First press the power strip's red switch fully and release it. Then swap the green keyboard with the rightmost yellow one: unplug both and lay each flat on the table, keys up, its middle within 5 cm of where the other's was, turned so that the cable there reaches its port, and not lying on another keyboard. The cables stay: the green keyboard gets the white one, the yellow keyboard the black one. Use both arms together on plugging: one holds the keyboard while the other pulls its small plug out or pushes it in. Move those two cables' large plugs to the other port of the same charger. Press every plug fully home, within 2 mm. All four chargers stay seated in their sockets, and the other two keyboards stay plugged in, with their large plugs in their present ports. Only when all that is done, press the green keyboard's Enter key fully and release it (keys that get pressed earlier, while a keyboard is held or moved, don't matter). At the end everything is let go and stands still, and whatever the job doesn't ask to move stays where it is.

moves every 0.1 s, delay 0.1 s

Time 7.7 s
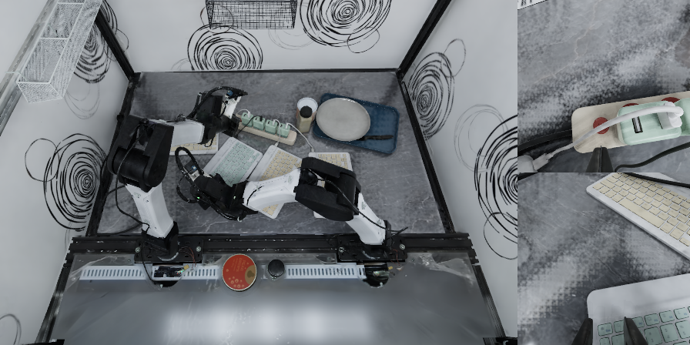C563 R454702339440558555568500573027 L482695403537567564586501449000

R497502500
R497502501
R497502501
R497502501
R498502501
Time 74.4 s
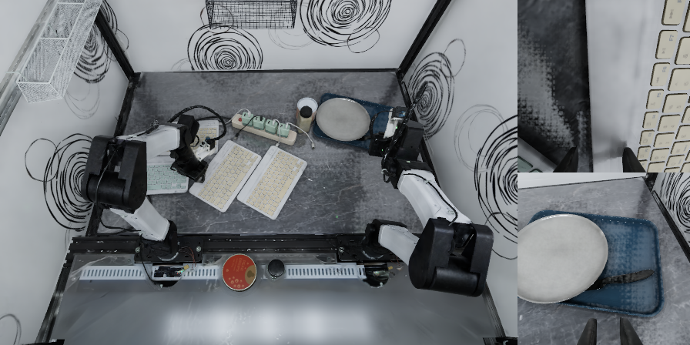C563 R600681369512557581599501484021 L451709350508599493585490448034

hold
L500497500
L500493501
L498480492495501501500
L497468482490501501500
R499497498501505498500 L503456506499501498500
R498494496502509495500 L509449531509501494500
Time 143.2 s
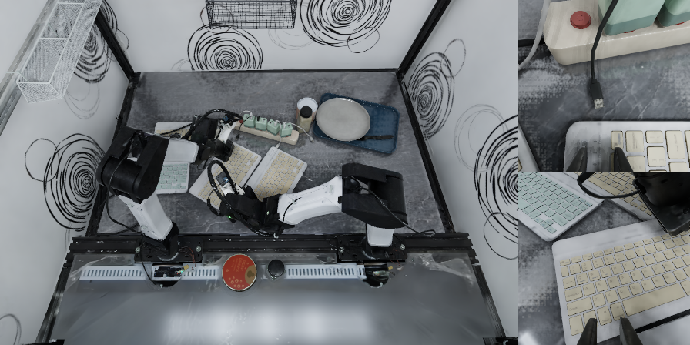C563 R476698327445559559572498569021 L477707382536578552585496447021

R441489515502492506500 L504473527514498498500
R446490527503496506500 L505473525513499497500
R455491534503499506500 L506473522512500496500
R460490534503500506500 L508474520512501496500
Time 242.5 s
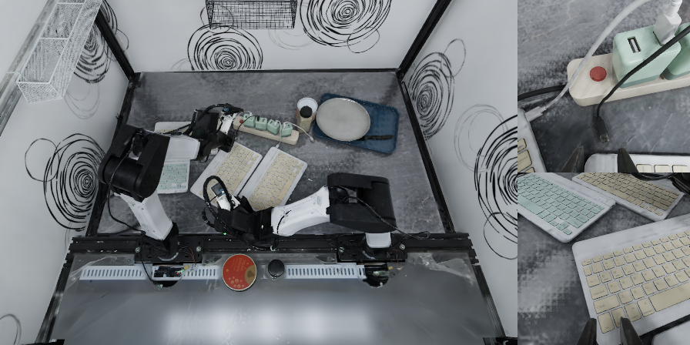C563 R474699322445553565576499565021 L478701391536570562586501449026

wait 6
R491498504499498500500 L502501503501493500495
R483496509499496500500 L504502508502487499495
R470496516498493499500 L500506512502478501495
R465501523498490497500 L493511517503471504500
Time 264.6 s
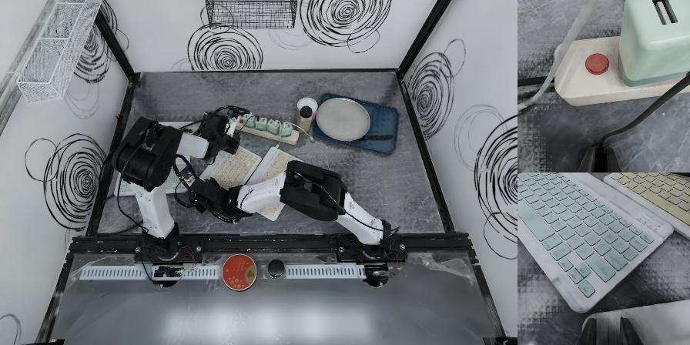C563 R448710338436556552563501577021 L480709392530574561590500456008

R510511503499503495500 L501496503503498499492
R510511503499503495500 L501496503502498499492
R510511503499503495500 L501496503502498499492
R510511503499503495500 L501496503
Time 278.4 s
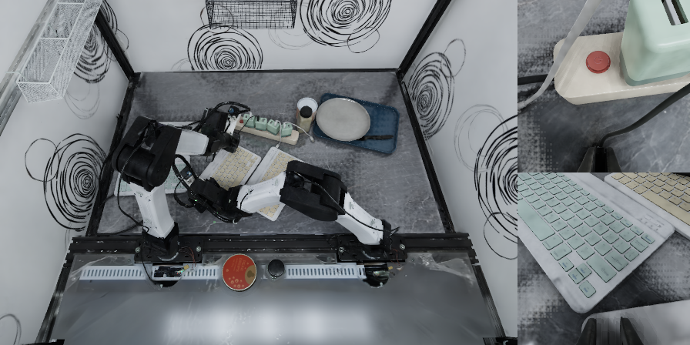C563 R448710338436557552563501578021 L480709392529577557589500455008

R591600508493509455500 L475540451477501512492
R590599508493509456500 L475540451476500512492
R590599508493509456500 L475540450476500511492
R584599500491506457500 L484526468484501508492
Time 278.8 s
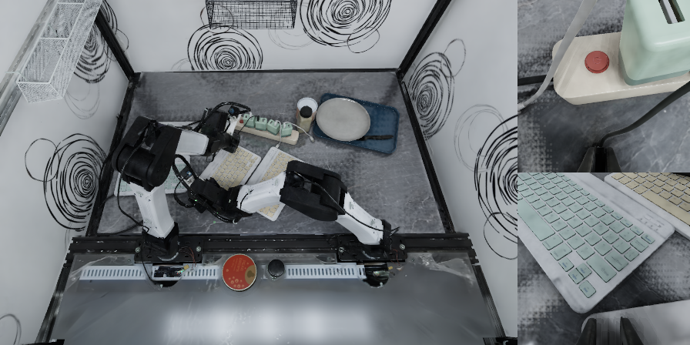C563 R448710338436557552563501578021 L480709392529577557589500454008

R578599491489503459500 L493512485492501504492
R566591487489501463500 L498505493496501502492
R555584482489499468500 L501499499499501501492
R540565488492499476500
R525544494495500484500
R516527497497501490500
R506511500499501496500
R508514500499501495500
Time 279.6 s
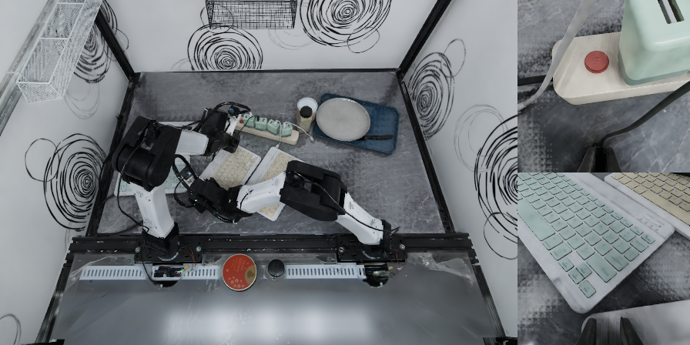C563 R448710338436557552563501578021 L480709392529577556589500454008

R508515499498501495500
R508515499498501495500
R508515499498501495500
R508515499498501495500
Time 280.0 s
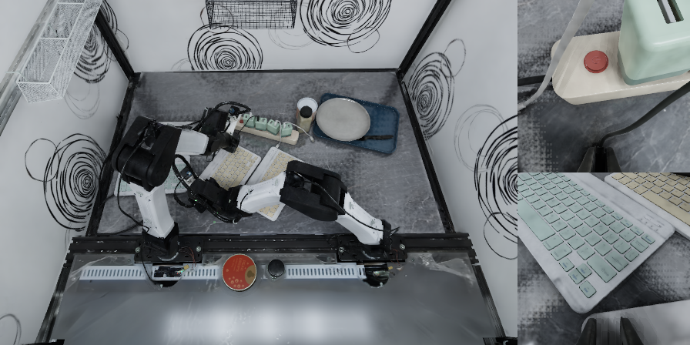C563 R448710338436557552563501578021 L480709392529578556588501453008

R508515499498501495500
R508515499498501495500
R508515499498501495500
R508515499498501495500
R508515499498501495500
R508515499498501495500
R508515499498501495500
R508515499498501495500
R508515499498501495500 L500499499
R508515499498501495500 L500497500501500500492
R508515499498501495500 L500495501
R508515499498501495500 L500494501
R508515499498501495500 L500494501
R508515499498501495500 L500494501
R508515499498501495500 L500494501
R508515499498501495500 L500494501
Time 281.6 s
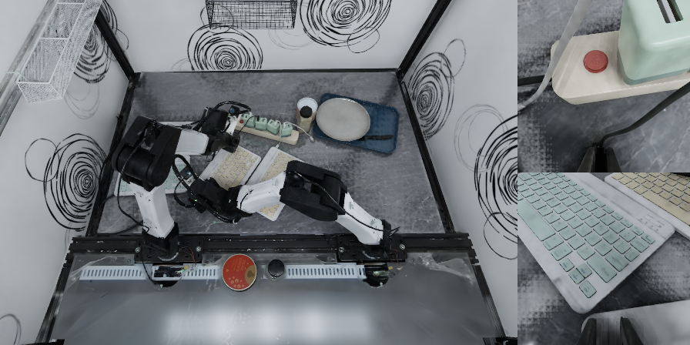C563 R448710338436557552563501578021 L480709392529578555588501453008

R508515499498501495500 L500494501
R508515499498501495500 L500494501
R508515499498501495500 L500494501
R508515499498501495500 L500494501
R508515499498501495500 L500494501
R508515499498501495500 L500494501
R508515499498501495500 L500494501
R508515499498501495500 L500494501
R508515499498501495500 L500494501
R508515499498501495500 L501493501
R508515499498501495500 L501492502502500499492
R508515499498501495500 L500492502
R508515499498501495500 L501492501
R508515499498501495500 L500492502
R508515499498501495500 L500492501
R508515499498501495500 L500492502
R508515499498501495500 L500492502
R508515499498501495500 L500492502
R508515499498501495500 L500492501
R508515499498501495500 L501492502
R509515500498501495500 L501493503503499499492
R509515500498501495500 L501493503503499499492
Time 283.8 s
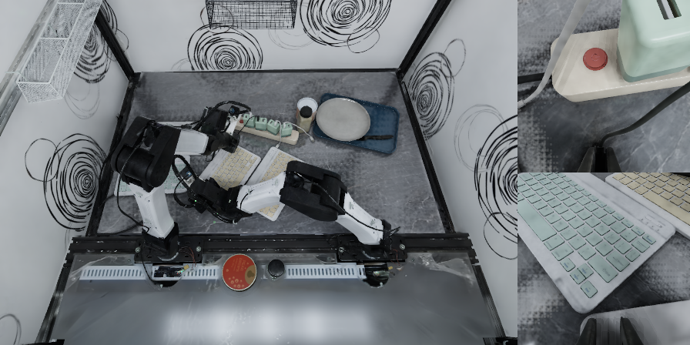C563 R448710338435557551563501578021 L480709392529579555588501453008

R509515500498501494500 L501494503503499499492
R509515500498501494500 L502494504503500499492
R509515500498501494500 L502496504
R509515500498501494500 L502496504
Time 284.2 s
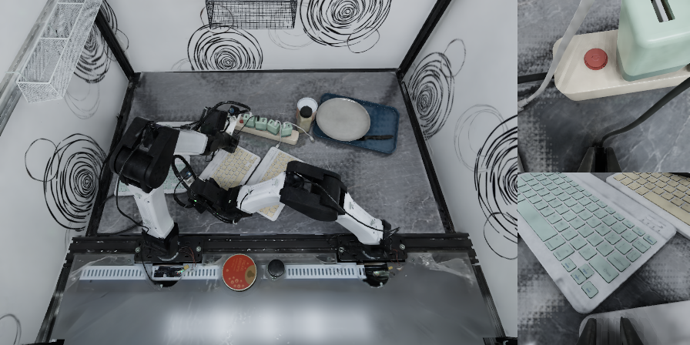C563 R448709338435556551563501578021 L480708391529578555588501453008

R509515500498501494500 L502496504
R509515500498501494500 L502497503
R509515500498501494500 L501497503
R509515500498501494500 L501497503
R509515500498501494500 L501497503
R509515500498501494500 L501497503
R509515500498501494500 L502497503
R509515500498501494500 L501497503
R509515500498501494500 L501497503
R509515500498501494500 L502497503
R509515500498501494500 L502497503
R519533497496501488500 L500500500500500500492
R529550494495500482500 L498503497498500501492
R545571490492500473500 L496507493496500502492
R562592487490500464500 L494511489494499503492
R577606487488501457500 L492516484493501503492
R592618486487502451500 L490520479491502504492
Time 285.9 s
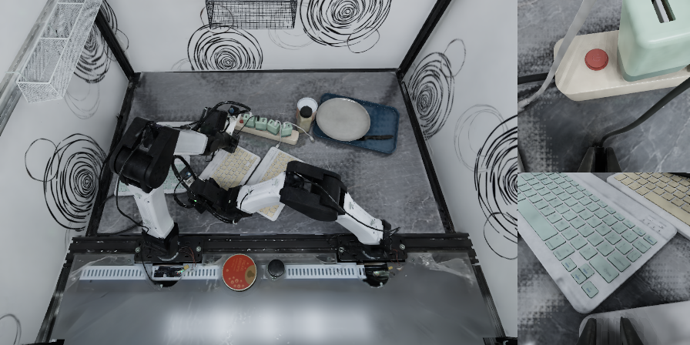C563 R448710338435556551562500578021 L479708391528578556588501453008

R599620489487504449500 L488524475489504504492
R604619492487505448500 L486528470487505504492
R606616495488507448500 L483532465485504507492
R608616498489508447500 L480536460483502511492
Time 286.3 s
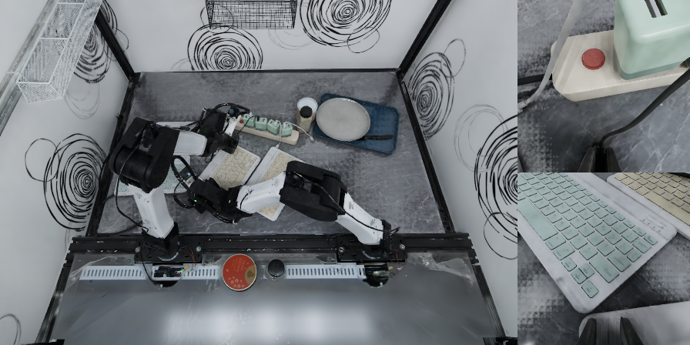C563 R448710338435556551562500578021 L480708391531577556587502450008

R611616502490509446500 L477540456482501512492
R614615506491510446500 L474544451480500513492
R617615509491512445500 L473548445473500511492
R620615513492513444500 L472551438466500509492
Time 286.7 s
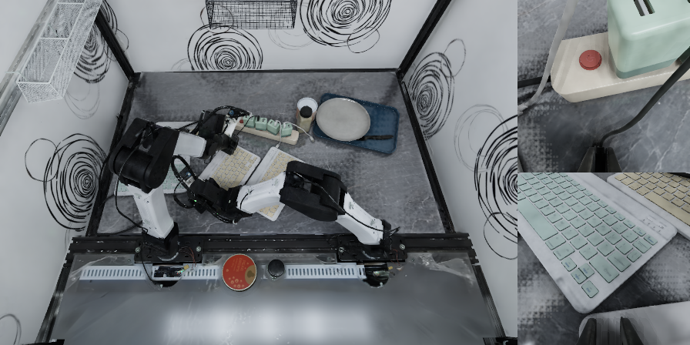C563 R448710338435556551562500579021 L480708391532575558586503449008

R621615514493514444500 L471553434461500508492
R623614516493514443500 L470554430458499508492
R625614518493515443500 L468557428461498512492
R626614519494516443500 L466560426464497515492
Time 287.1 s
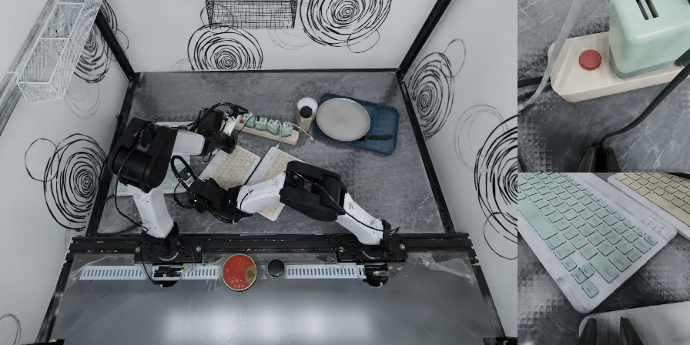C563 R448710338435556551562499579021 L480708391534577555585500447008

R627614520494517443500 L465561425466497516492
R627614521494517443500 L465560426467497517492
R627614521494517443500 L465560426467497516492
R627614520494517443500 L465559426466497516492
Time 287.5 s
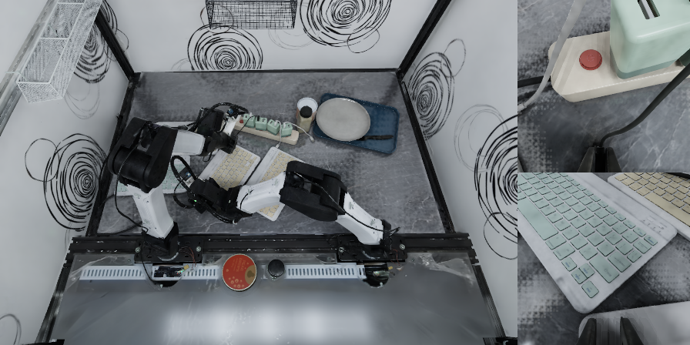C563 R448710338435556551562499579021 L479708391533576555585500448008

R616615507491512445500 L475545447474498512492
R605616493488507448500 L484531467483499508492
R586605485487503456500 L493514485492499504492
R567594477486499463500 L501500500500500500492
R545565485490500474500
R524538494494501486500 L500502498
R515527497496501491500 L500502498
R506511500498502497500 L500502498
R508514500498502496500 L500502498
R508514499497502495500 L500502498
R508515499497501496500 L500502498
R508515499497501495500 L500502498
R508515499497501495500 L500502498
R508515499497501496500 L500502498
R508515499497501496500 L499502498
R508515499497501495500 L499502498
R508515499497501495500 L499502498
R508515499497501496500 L500502498
R508515499497501495500
R508515499497501495500
R508515499497501496500
R508515499497501495500
R508515499497501495500
R508515499497501495500
R508515499497501495500
R508515499497501496500
R508515499497501495500
R508515499497501495500 L499502499
R508515499497501495500 L500503499
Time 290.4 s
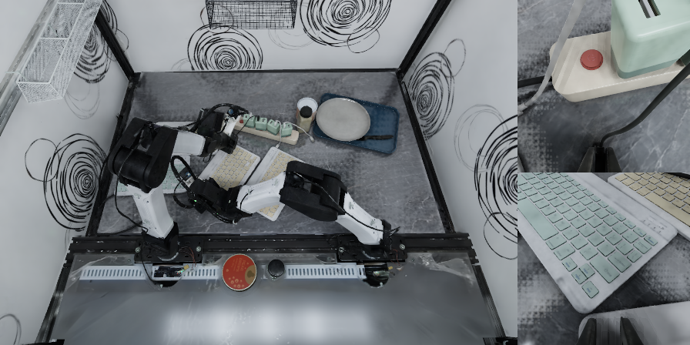C563 R448710338435556551562499579021 L479708391533576556585501448008

R508514499497502495500 L500505499
R508515499497502495500 L500506499
R508515499497501495500 L500505500
R508515499497501495500 L500505499
R508515499497502495500 L500505499500500500514
R508515499497502495500 L500505499
R508515499497501495500 L500505499500500500509
R508514499498501495500 L501501503
R508514499498501495500 L501501503
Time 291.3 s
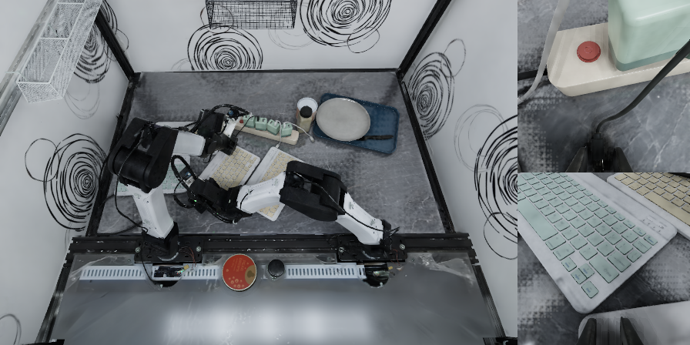C563 R448710338435556551562500578021 L479709390532577555585501448020

R508515499498501495500 L501501503
R508514499498501495500 L501498503502500499500
R508514499498501495500 L502494503504500498500
R508514499498501495500 L502491503505500497500
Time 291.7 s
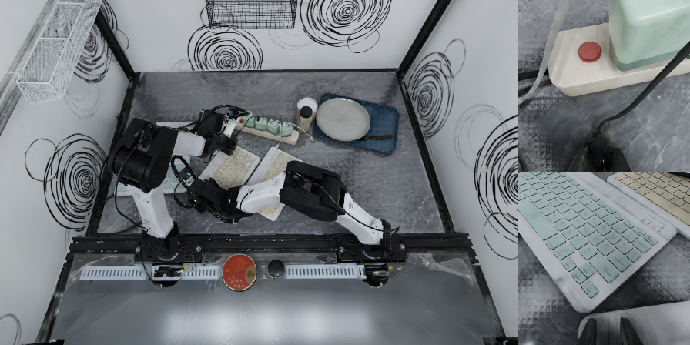C563 R448710338435556551562500578021 L479709390533577555585501448019

R508514499498501495500 L502488504506500496500
R508515499498501495500 L502488504505500497500
R508514499498501495500 L502488504504500498500
R508514499498501495500 L502489504503500498500
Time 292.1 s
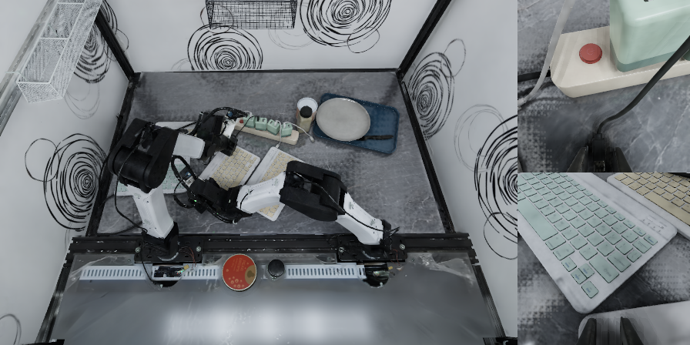C563 R448710338435556551562500578021 L479709390533575558586502448019

R508514499498501495500 L502489504503500498500
R508514499498501495500 L502488504503500498500
R508514499498501495500 L502488504503500498500
R508514499498501495500 L502489504503501498500
R508514499498501495500 L502490504503501499500
R508514499498501495500 L503490505503501499500
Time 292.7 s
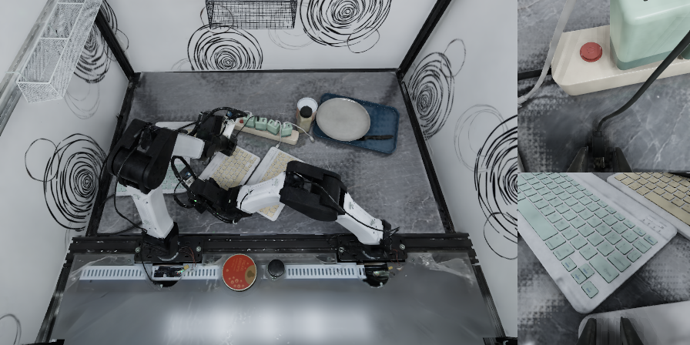C563 R448710338435556551562500578021 L479708390533575557586501449019

R508514499498501495500 L503491505503501499500
R508514499498501495500 L502493505503501499500
R508514499498501495500 L502495505
R508515499498501495500 L502496504
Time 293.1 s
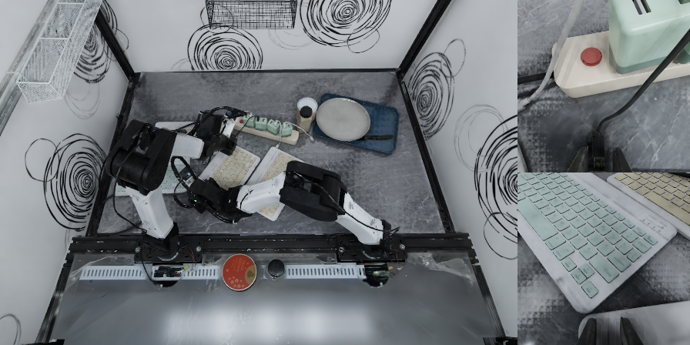C563 R448710338435556551562500578021 L479707390534574558586501449019

R508514499498501495500 L502496504
R508514499498501495500 L501496505
R508515499498501495500 L501496504
R508514499498501495500 L501496504
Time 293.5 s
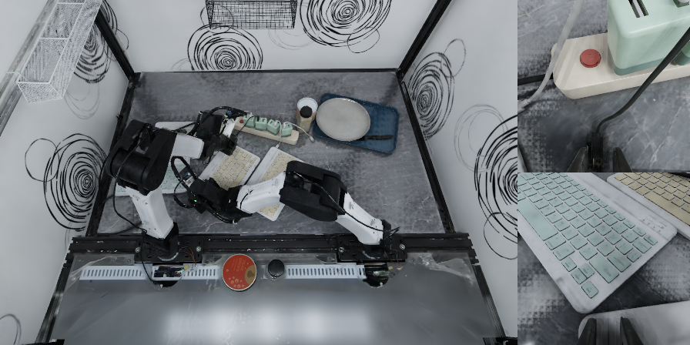C563 R448710338435556551562500578021 L479707390534574558586501448019

R508514499498501495500 L501497503
R508515499498501495500 L501498503
R508514499498501495500 L500498502
R508514499498501495500
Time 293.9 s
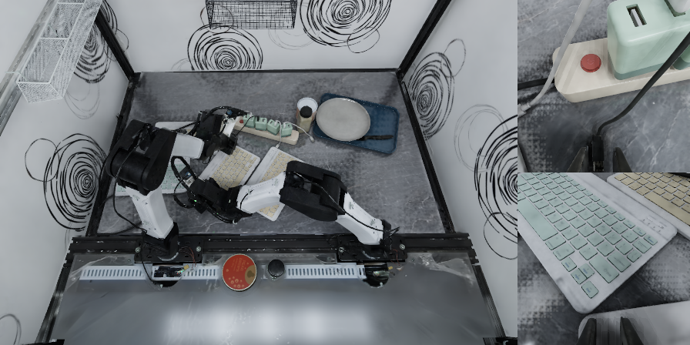C563 R448710338435556551562500578021 L480706391535573559586501448019

R508514499498501495500
R508514499498501495500
R508514499498501495500 L501499503500498497500
R508514499498501495500 L503498507501497494500
R508514499498501495500 L502501507499495492500
R508514499498501495500 L500506505497494492500
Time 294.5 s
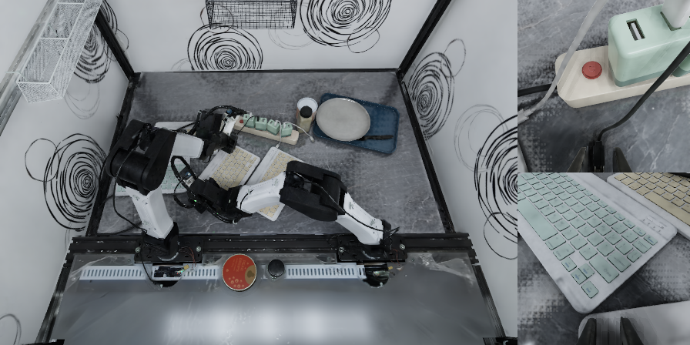C563 R448710338435556551562500578021 L480705392536571561586501449019

R508514499498501495500 L500510503496495494500
R508514499498501495500 L500514501497496496500
R508514499498501495500 L500518498496497498500
R508515499498501495500 L499521496495498499500
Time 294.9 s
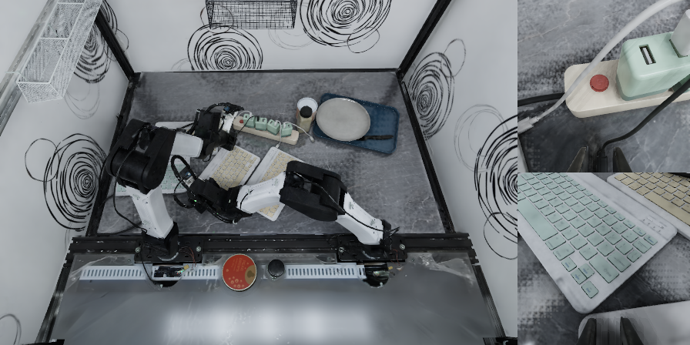C563 R448710338435556551562500578021 L480704394537568563587496452019

R508514499498501495500 L499520495495498499500
R508514499498501495500 L499519494495499500500
R508515499498501495500 L499517494495499500500
R508514499498501495500 L499516494495499500500
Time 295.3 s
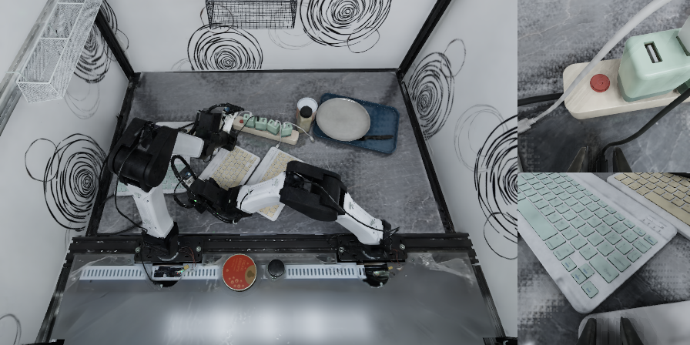C563 R448710338435556551562500578021 L480705394538568563588496452019

R508514499498501495500 L498516494495499500500
R508515499498501495500 L498516494495499500500
R508514499498501495500 L498514494495499500500
R508514499498501495500 L499509496497499500500
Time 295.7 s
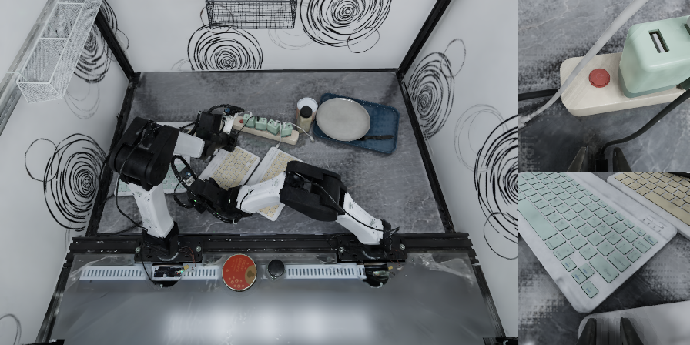C563 R448710338435556551562500578021 L480707394537570561588495452019

R508515499498501495500 L499505497
R508514499498501495500 L499504497
R508514499498501495500 L499503497
R508514499498501495500 L499503497
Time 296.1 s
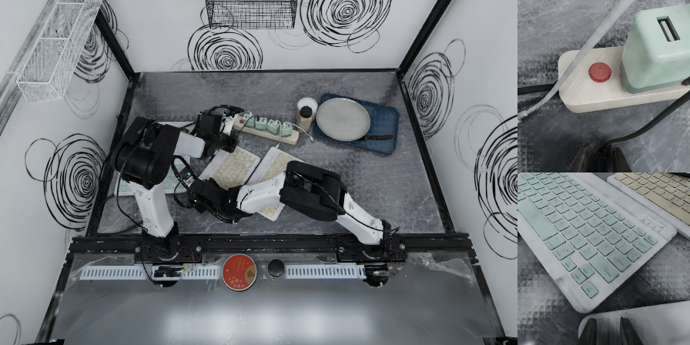C563 R448710338435556551562500578021 L480708394537570560588494453019

R508514499498501495500 L499503498
R508515499498501495500 L499502499
R508514499498501495500
R508514499498501495500
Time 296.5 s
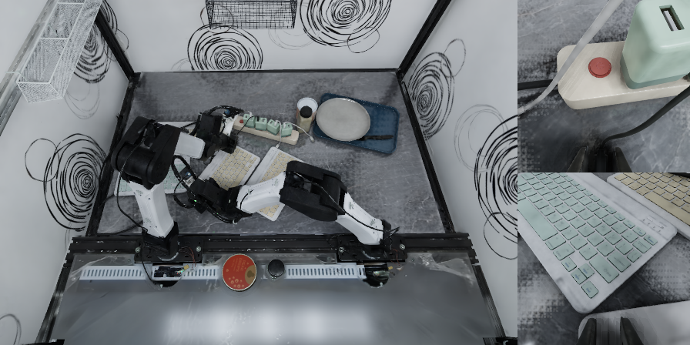C563 R448710338435556551562500578021 L480709393537571560588494453019

R508514499498501495500
R508515499498501495500 L500500500500500500480
R508514499498501495500 L500500500500500500480
R508514499498501495500 L500500500500500500492
R508514499498501495500 L500500500500500500492
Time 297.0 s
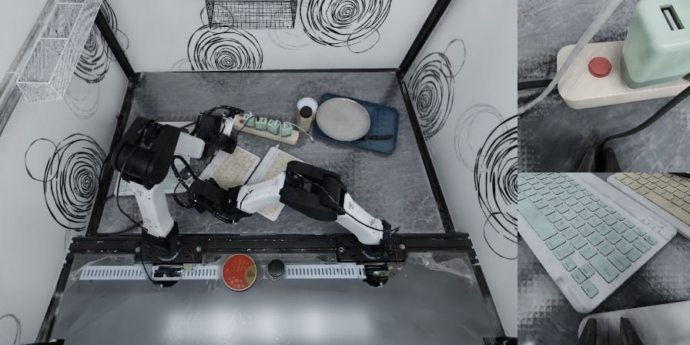C563 R448710338435556551562500578021 L480709393537571560588494453008

R508514499498501495500 L500500500500500500492
R508514499498501495500
R508514499498501495500
R508514499498501495500
R508514499498501495500
R508515499498501495500 L500497501501501502492
R508515499498501495500 L501495501502501503492
R508514499498501495500 L501495501503502505492
R508514499498501495500 L501494501503503507492
R508514499498501495500 L502495501503504506492
R508514499498501495500 L502496500502504504492
R508514499498501495500 L501498499501503504492
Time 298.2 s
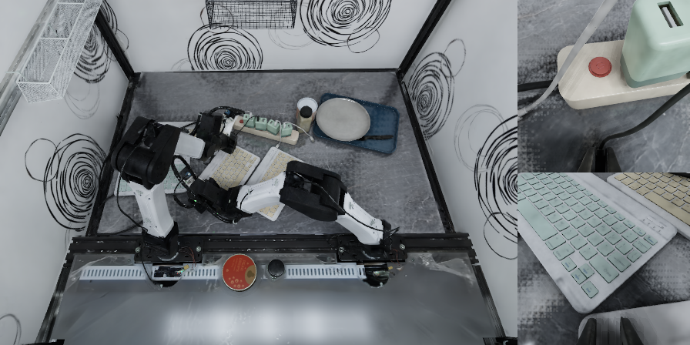C563 R448710338435556551562500578021 L480709393536571560587497451008

R508514499498501495500 L501499498501503503492
R508514499498501495500 L501499499500502503492
R508514499498501495500 L501499498500502503492
R508514499498501495500 L501499498500502503492
